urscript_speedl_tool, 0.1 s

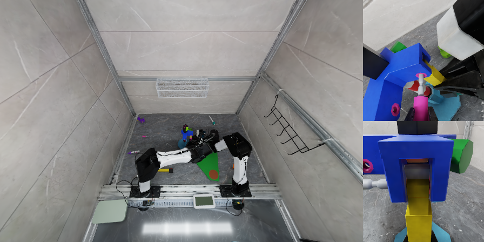R 83 789 480, -99 6 14, 14 2 99, 17. L 73 721 419, -14 45 88, 86 50 -12, 13. Camera 910, 0 76 65, 100 0 0

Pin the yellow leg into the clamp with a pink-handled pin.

speedl(in_tool([0.000, 0.000, 0.000, 0.00, 0.00, 0.00]), a=5) # right
rq_move(255) # right
speedl(in_tool([0.006, -0.001, 0.014, 0.00, 0.00, 0.00]), a=5) # left
rq_move(255) # left
